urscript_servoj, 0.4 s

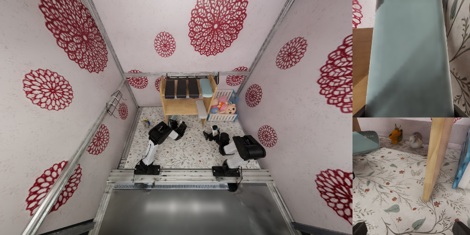R joints 6 91 7 66 -20 -5, 322 -214 86, 86 43 -28, 45 -89 -1, 91. L joints -42 126 58 30 -71 57, 422 138 61, 83 52 -18, -18 -6 -98, 75. Camera -161 52 878, 63 3 -78, 2 -100 -2
servoj([0.1034, 1.5909, 0.1186, 1.1564, -0.3503, -0.0941]) # right
rq_move(0) # right
servoj([-0.7283, 2.1933, 1.0099, 0.5288, -1.2425, 0.9960]) # left
rq_move(46) # left

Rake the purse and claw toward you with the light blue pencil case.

servoj([-0.7260, 2.1904, 1.0183, 0.5724, -1.2631, 1.0005]) # left
rq_move(160) # left
